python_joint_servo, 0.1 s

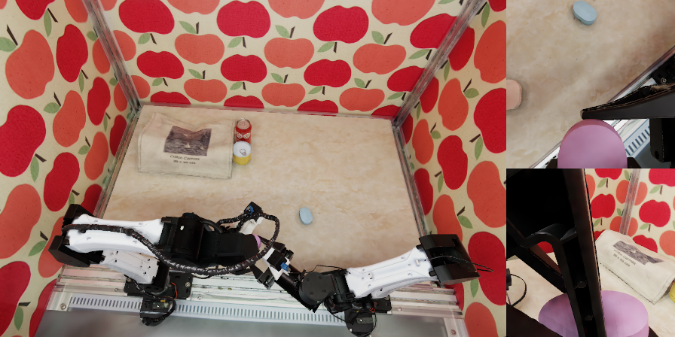R joints 104 62 21 39 49 -5, 53 20 225, 59 81 -1, 80 -58 12, 58. L joints -92 68 76 -69 -22 -53, 52 34 247, 36 -46 -81, -60 -78 18, 41. Camera -182 24 974, 54 1 -84, 6 -100 2
right.servo_j([1.809, 1.081, 0.370, 0.682, 0.856, -0.096])
right.gripper.move(0.058)
left.servo_j([-1.608, 1.188, 1.319, -1.199, -0.386, -0.921])
left.gripper.move(0.041)

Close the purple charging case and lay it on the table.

right.gripper.move(0.045)
left.gripper.move(0.034)
